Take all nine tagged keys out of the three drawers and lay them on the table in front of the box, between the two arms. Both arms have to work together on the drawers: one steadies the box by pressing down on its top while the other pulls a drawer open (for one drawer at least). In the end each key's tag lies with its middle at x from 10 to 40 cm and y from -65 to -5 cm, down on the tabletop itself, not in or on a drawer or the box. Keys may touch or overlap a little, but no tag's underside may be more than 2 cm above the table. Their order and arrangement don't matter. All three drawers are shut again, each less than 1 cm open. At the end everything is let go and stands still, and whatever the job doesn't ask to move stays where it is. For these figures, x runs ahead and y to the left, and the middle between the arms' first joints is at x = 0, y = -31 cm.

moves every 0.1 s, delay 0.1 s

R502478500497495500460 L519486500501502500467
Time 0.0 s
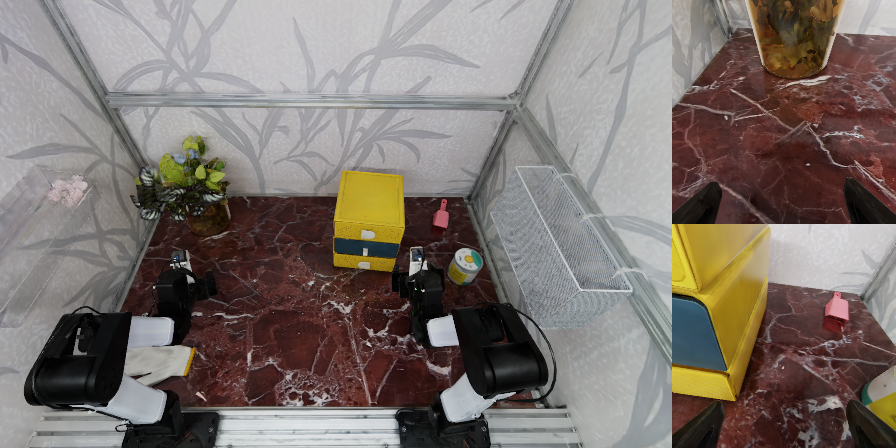C550 R557702377508538592599484498092 L399707373480549585598502522092

R503456499495490501460 L537472499503504500467
R504433501494486501460 L552459499504505500482
R502427501493483501460 L551452500506502499500
R497452495486482500460 L541461501504499500500
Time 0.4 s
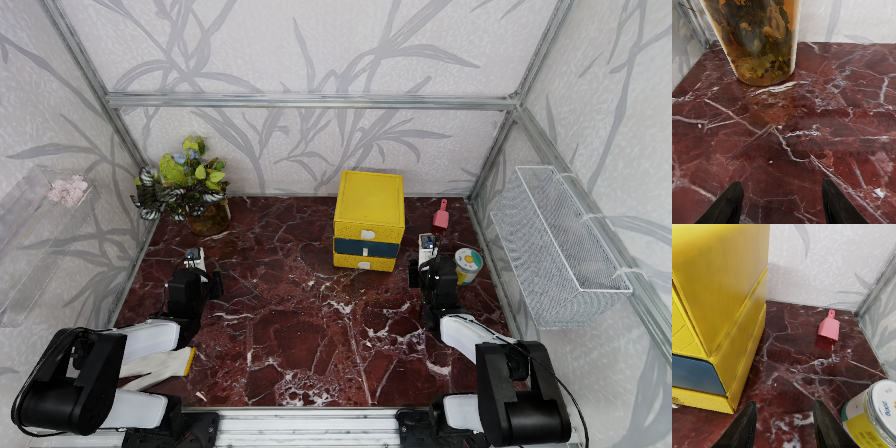C550 R561679380501534594599484505024 L417697372490545589599501511059

R495477489481483500475 L533472499502497500500
R494486486481484500493 L528480497501496501500
R494492487485488501500 L515484498501495501500
R494480491489488501500 L519482500503496500500
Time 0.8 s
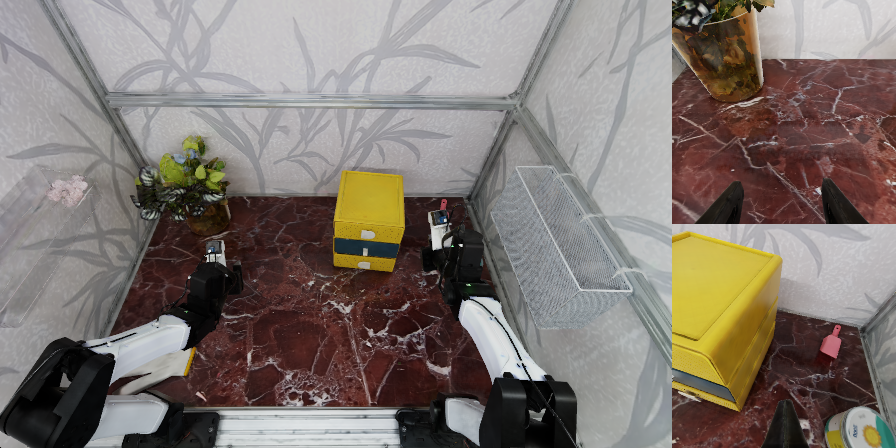C550 R561669379489547588597486519000 L430691371493544589600502507059

R493471494491487501500 L524480501504497500500
R495459498493486501500 L533478502505498499500
R496471499494489501500 L524482503504498499500
R489484505491488501500 L522487503503496500500
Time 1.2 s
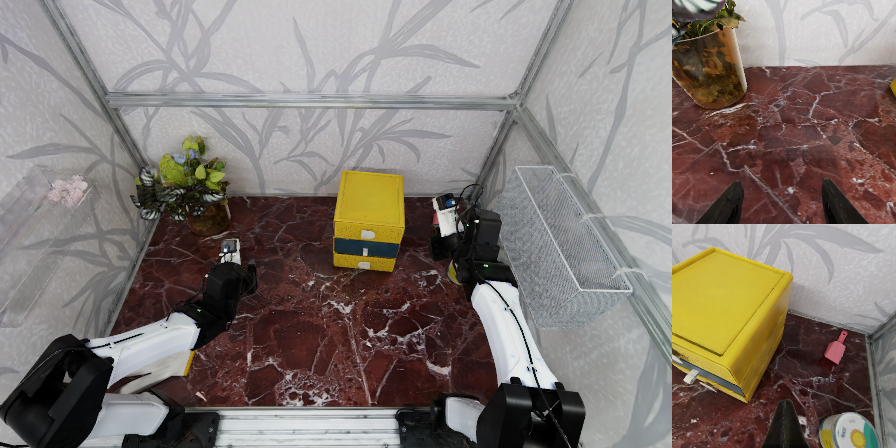C550 R561656380481549585595486530000 L441686371497541591600501503059

R483491511489487502500 L525488502503497500500
R480485520489486502500 L535486502503498500500
R484486513493489502500 L525487502503498500500
R479493515494490501500 L523486503504497500500
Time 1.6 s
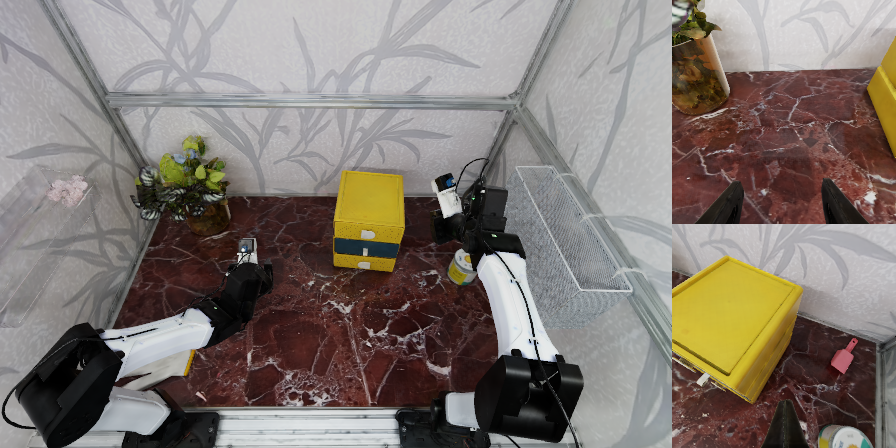C550 R559651387472556578591490539000 L453684371499540592600501501059

R473501518494490501500 L526487502504497500500
R469503529494489501500 L535486503504498500500
R477503522496492502500 L527487503503498500500
R479502522496493502500 L525487503503498500500
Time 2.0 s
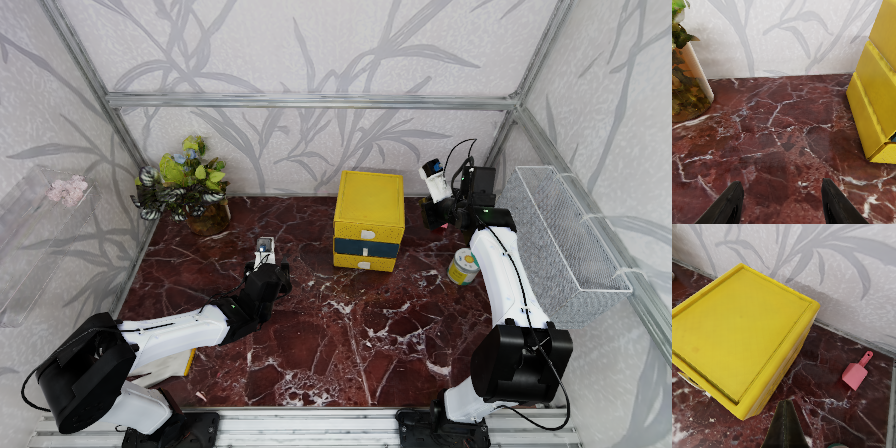C550 R552653395466560572588493547000 L464682370502537593600501498059

R477501523497493501500 L528488502504498500500
R472499532497492501500 L536488502504499500500
R476502523497493501500 L528490501503499500500
R478505522496493501500 L526489502503498500500
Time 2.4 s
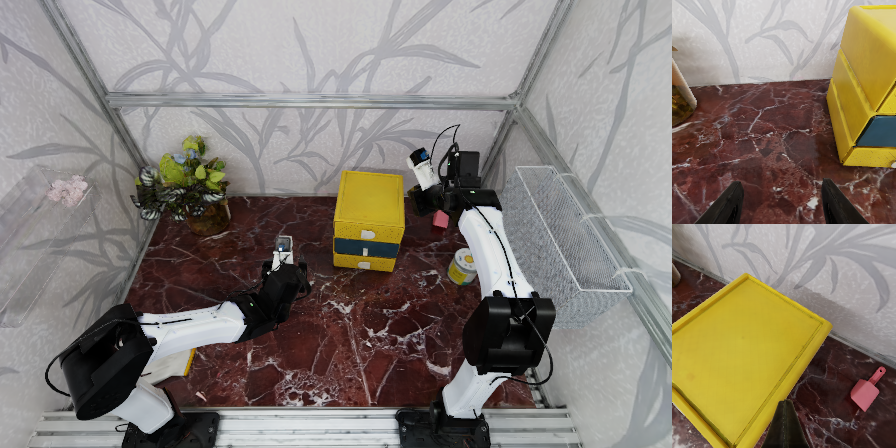C550 R546653404462562569585494552000 L475680370505535594600501495059

R477504523496493502500 L528489502503498500500
R472502531497492502500 L537489502504498500500
R476504521496493502500 L528492501503499500500
R476508520495493501500 L527493501503498500500
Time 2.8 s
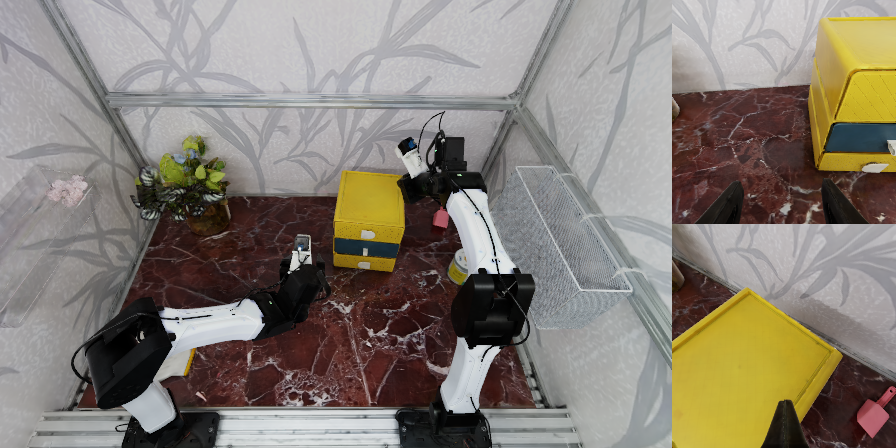C550 R540654414458563566582496557000 L486678370508532594600500492059

R476507521494493501500 L529494502503498501500
R472506529495492501500 L538493503503498500500
R476510518494493501500 L529494500
R484514503493494501500 L527495500502498501500
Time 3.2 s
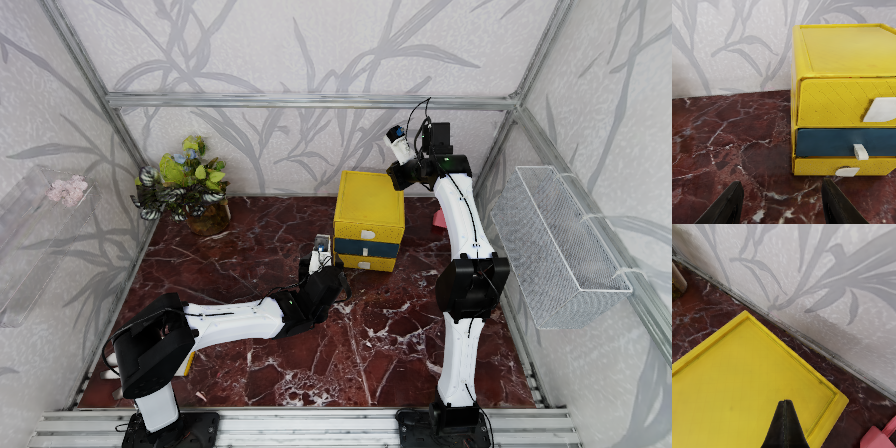C550 R534653425455563564579496561000 L498677370510530595599500490059

R492513491492496501500 L528497501502498501500
R495505492496497501500 L535497502502498501500
R495501496498497501500 L527499501
R495502497499498501500 L523499499502498502500
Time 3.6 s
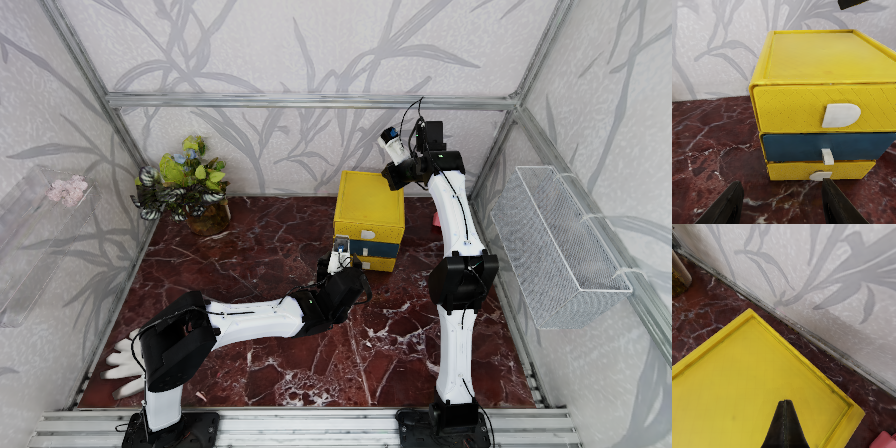C550 R533656423454566559578499562000 L509676370511529595599500488059

R496501498 L518499501502498502500
R497503499 L517499502502497501500
R497501500 L516499501501498501500
R498501500 L513498500501498502500
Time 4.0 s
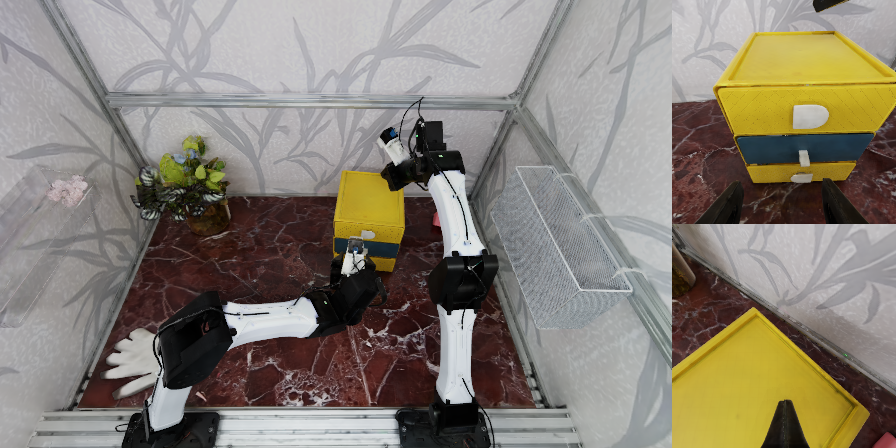C550 R532656423453566558578500563000 L515677370512528595599500488059

L510498501501498502500
L508499501501497502500
L507500501501497502500
L507501501501497502500
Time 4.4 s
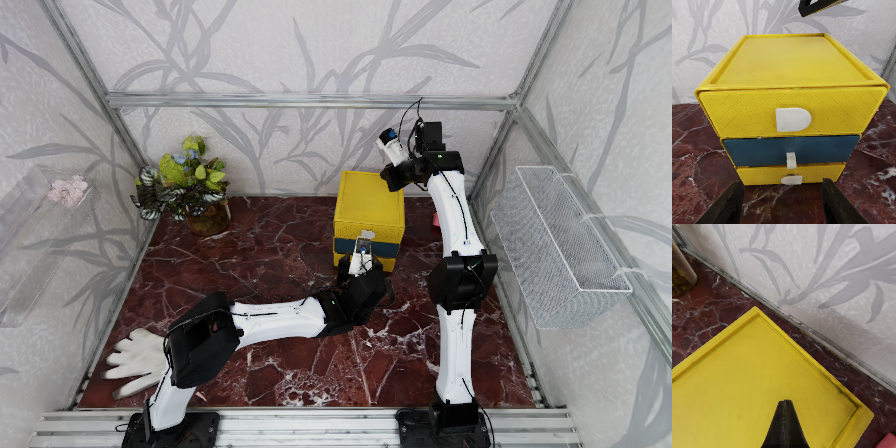C550 R532657422452567558577501563000 L518676370512528595599500487059

L508500501
L505500501
L502499501
hold
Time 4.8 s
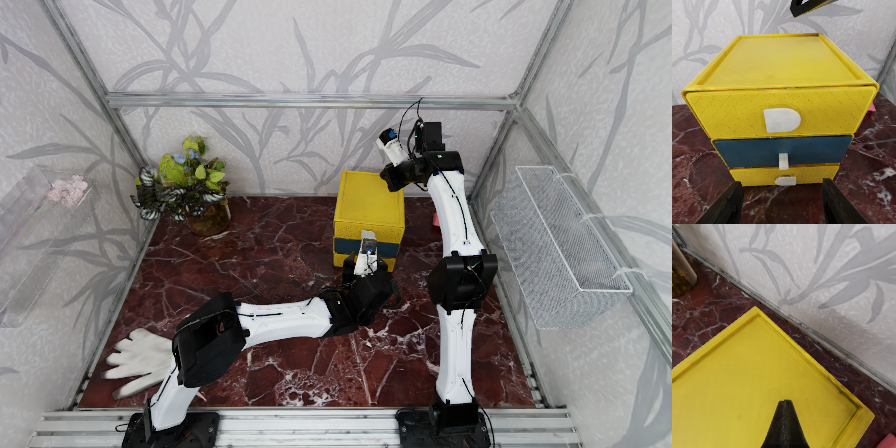C550 R532657423452566558577501563000 L521676370512527595599501487059

hold
hold
hold
hold
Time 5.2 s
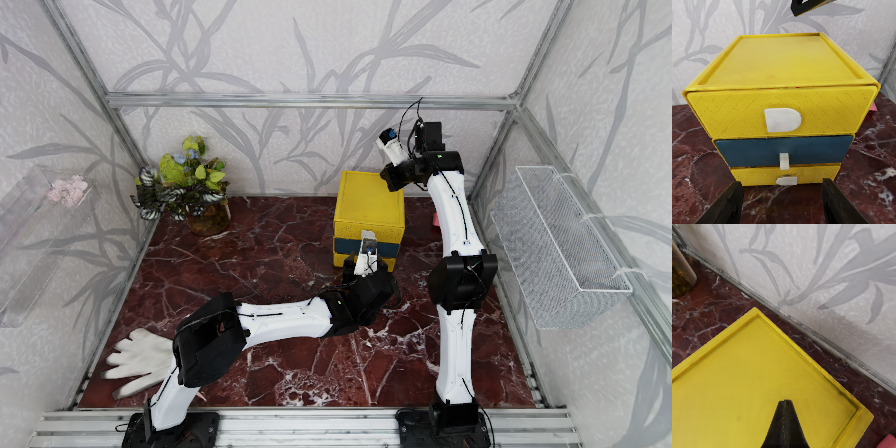C550 R532657423452566558577500563000 L521676370511527596599501488059

hold
hold
hold
hold
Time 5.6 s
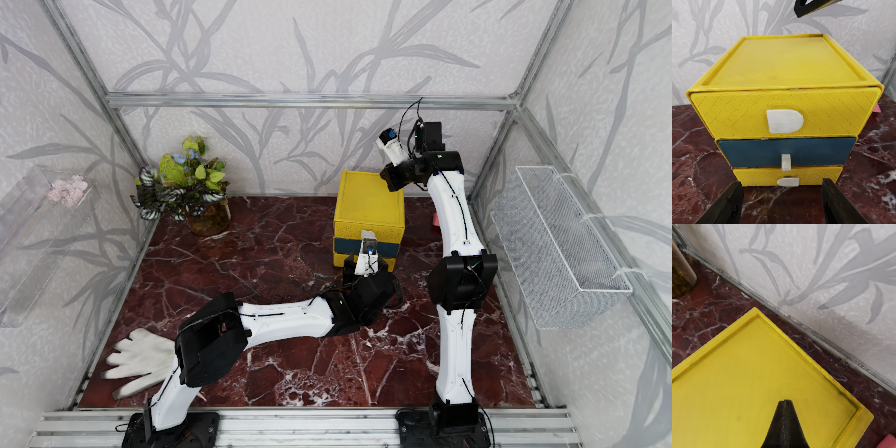C550 R532657423452566558577500563000 L520676370509527596599502490059

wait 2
R499514498 L502502515
R498526497500499500500 L503503527500499499500
R498526496 L504504531
R498505502506499501500 L501504533
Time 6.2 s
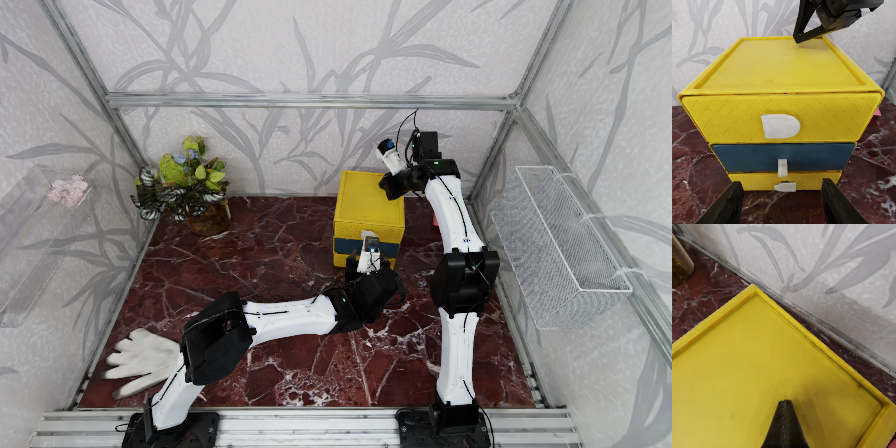C550 R532666421452570554577504563000 L522676373508526596600500491059

R500500500500500500500 L500500500500500500500
R500500500500500500500 L500500500500500500500
L500500497
R500503500 L498500500
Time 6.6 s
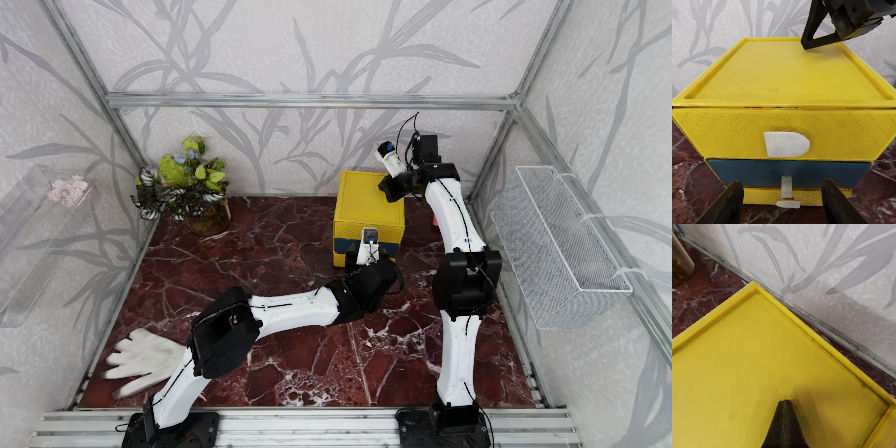C550 R532665421452568555577503564000 L522677377507526596600500493059

R500505500 L497500501
R500505500 L496500502
R500505500 L496500502
R500506500 L496500502
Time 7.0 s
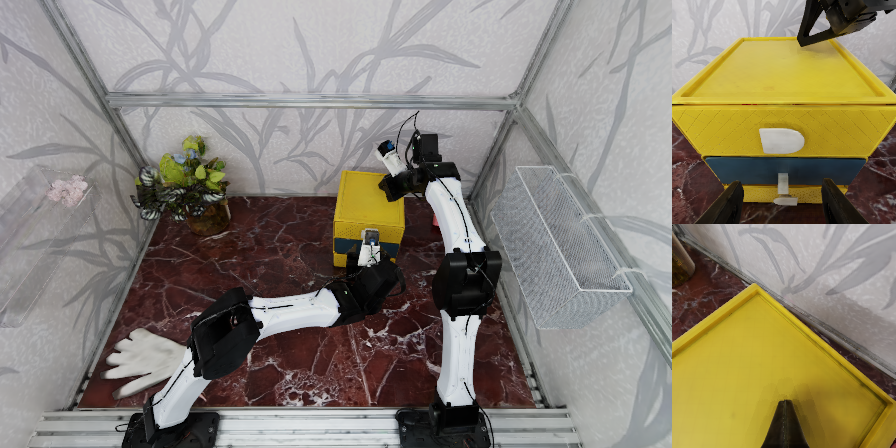C550 R532665421452569555577503564000 L522677377507526596600500493059

R500505500 L497500501
R501502501 L497500501
L497500501
L497500501
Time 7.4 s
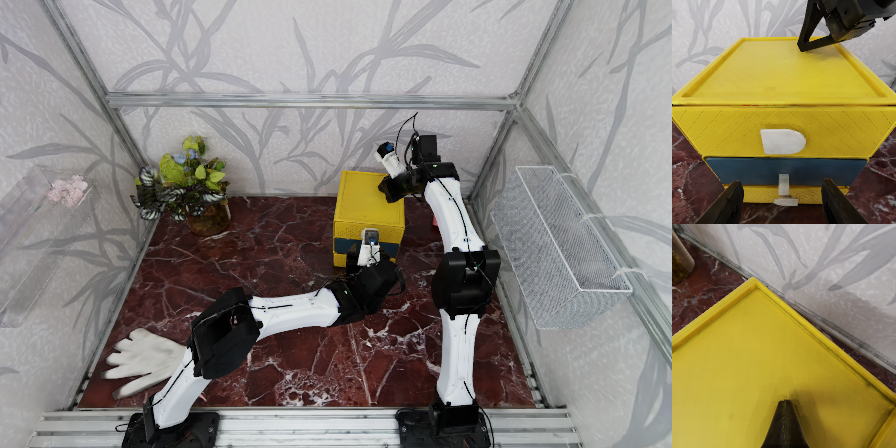C550 R532667421452569554577504564000 L522677378507526596600500493059

hold
hold
L501497499
L501496499
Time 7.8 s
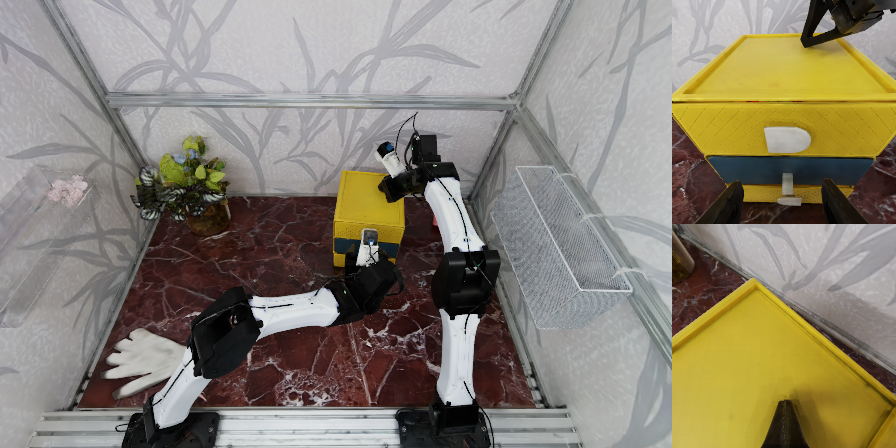C550 R532667421452569554577504564000 L521678378506527596600501493059

L501496499
R501501500 L502495507
R501502499 L504495513500502499500
R501503499 L504495516
R501504499 L507495517
R501504498 L509499515
R502505497 L510504512500503502500
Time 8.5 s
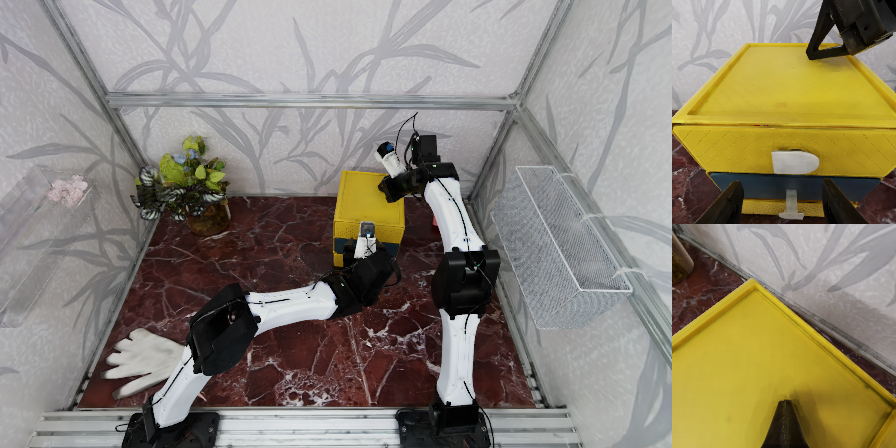C550 R531667421452569554577503564000 L520674383506525597600498494059

R503506495 L510510511499504503500
R503506494 L509513511498504504500
R503507493 L509511510499503502500
R504508492 L508509508499502502500
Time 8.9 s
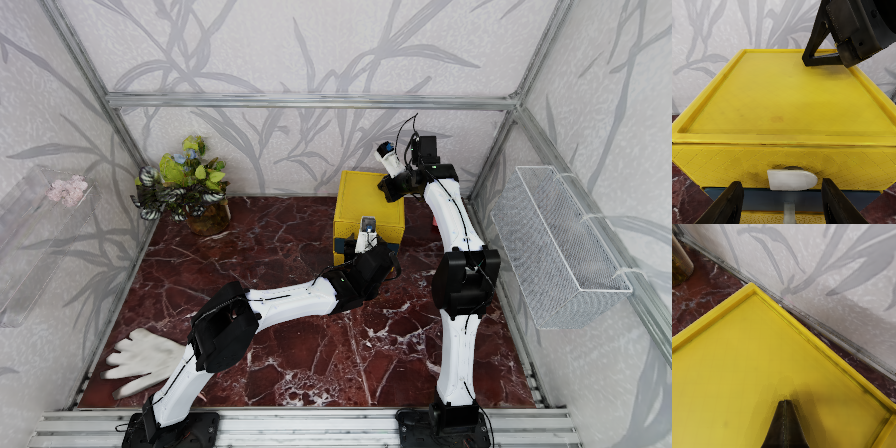C550 R531667422451568555577503564000 L521674385508526596600499492059

R504510492497501499500 L508509505
R504510492497501499500 L508510503
R504510492496501499500 L507511503499502502500
R504510492496501499500 L507511503499502502500
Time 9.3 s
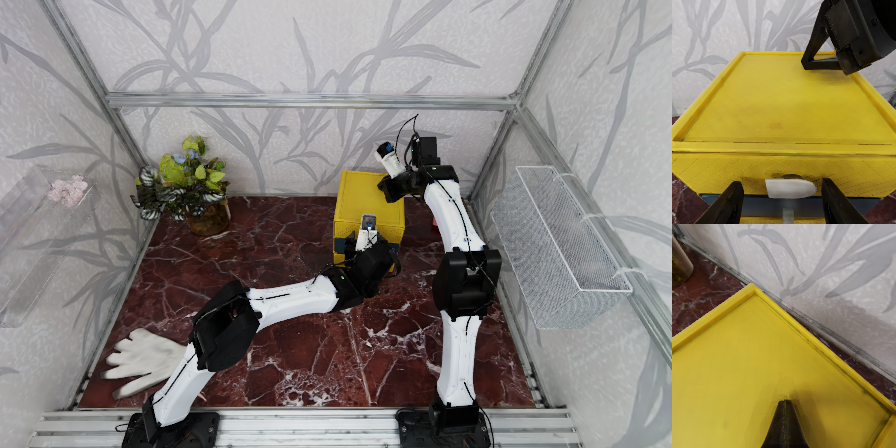C550 R531667422451567556577502564000 L522674386508526596600499492059

R504510492495501499500 L506510502
R504510491495501499500 L504505502
R504510492495501499500
R504510492495500499500 L500497501
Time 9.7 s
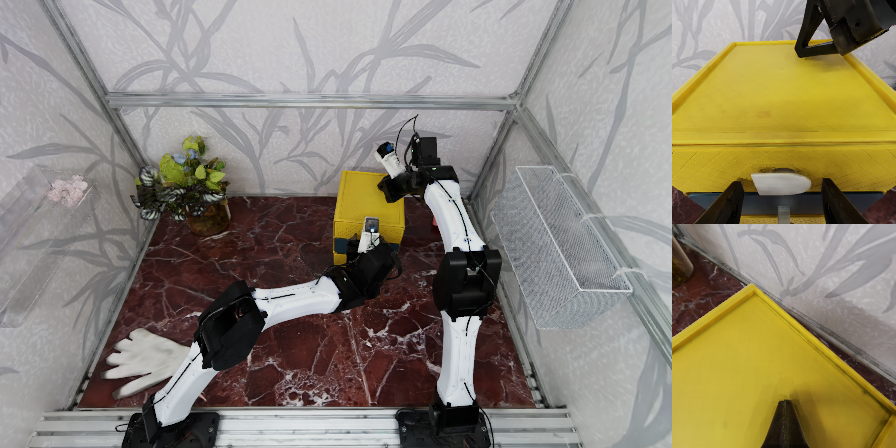C550 R531667422451566557577501564000 L523677386509527596600501490059

R503510492495500499500 L500497500
R502510491495500499500 L499499500
R501509492495500499500
R501509493495500500500
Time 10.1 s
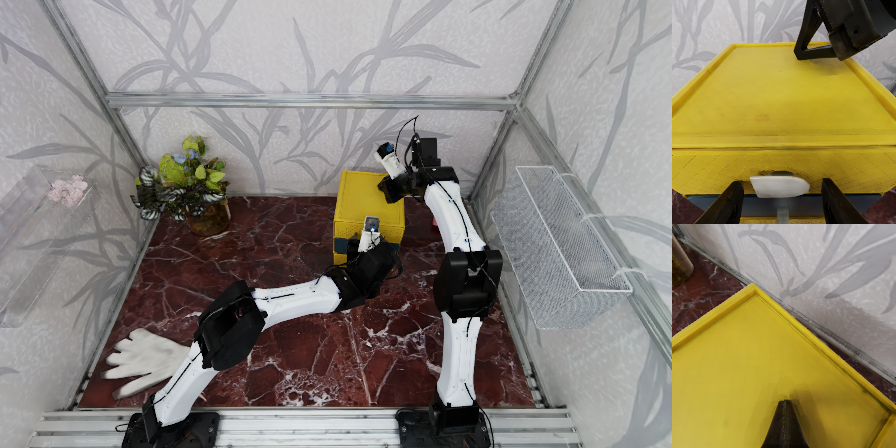C550 R531667421451567557577501564000 L523677386509527596600501490059

R501508495496500500500
R501508495496500500500
R500508495496500500500
R500508496496500500500
R500508496496500500500
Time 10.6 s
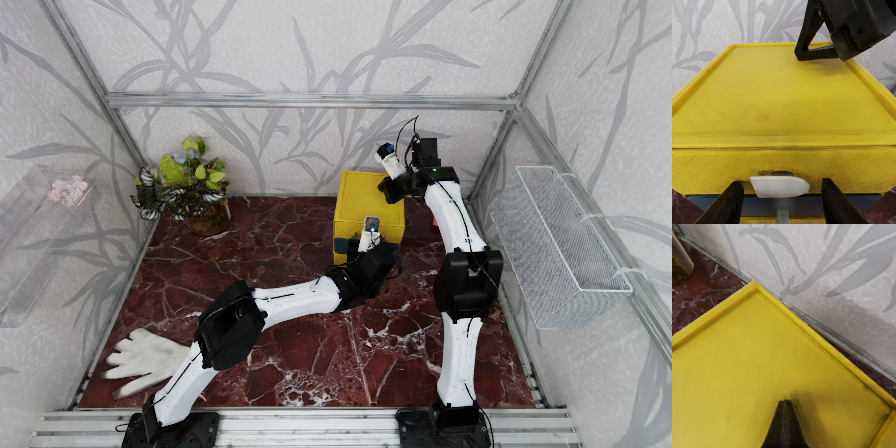C550 R531667421452567556577501564000 L523677386509527596600501490059

R500508497496500500500
R500508497497500500500
R500507497497500500500
R500508497497500500500
R500508497497500500500
R500508497497500500500
R500507497497500500500
R500507498497500500500
R500507498497500500500
R502513495497500500500 L498501501500499500492
R504519493497500500500 L497502502500499501492
R503519494497500500500 L497502502500499501484
R503519496496500500500 L497502501500499501484
